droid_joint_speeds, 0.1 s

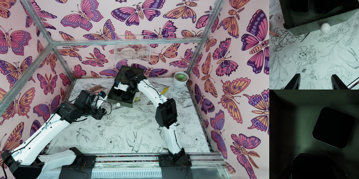R joints 33 123 121 -65 -19 -36, 394 14 176, 12 48 -87, 96 -29 -3, 57. L joints -34 66 71 -61 0 1, 242 143 242, 46 -32 -83, -57 -82 0, 50. Camera -126 -66 895, 63 1 -78, -1 -100 -2

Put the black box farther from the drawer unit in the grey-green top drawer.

[0.00, -0.01, -0.01, 0.01, 0.00, 0.00, 0.46, 0.00, 0.00, 0.00, 0.00, 0.00, 0.00, 0.46]
